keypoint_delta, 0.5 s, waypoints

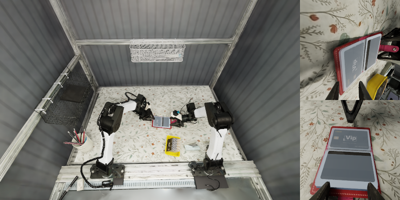R 161 859 492, -87 49 6, 7 -1 100, 53. L 6 835 502, 67 74 -8, 73 -67 -9, 30. Camera 876, -1 77 64, 100 1 0

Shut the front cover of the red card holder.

R499501497502503502501505493 L494522500502499499494504497
